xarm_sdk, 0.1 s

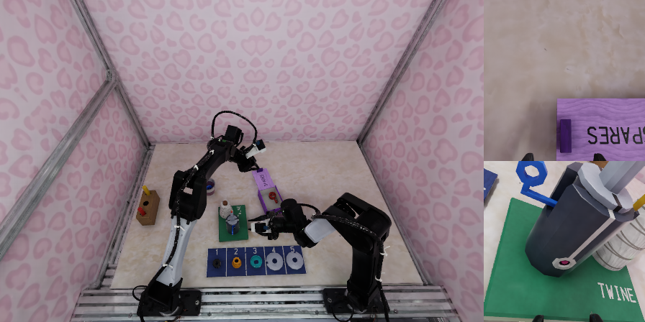R 257 26 42, 18 90 -39, 88 3 48, 29. L 513 2 105, 18 -68 -71, -97 -26 0, 39. Camera -115 61 884, 64 0 -77, -1 -100 -1
right.set_servo_cartesian([257.1, 25.8, 42.1, 129.3, -51.9, 135.8])
right.set_gripper_position(270)
left.set_servo_cartesian([513.1, 2.3, 105.3, 179.8, -44.7, -74.7])
left.set_gripper_position(364)

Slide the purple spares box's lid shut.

right.set_servo_cartesian([258.4, 25.4, 44.9, 129.4, -52.2, 135.0])
right.set_gripper_position(285)
left.set_gripper_position(367)
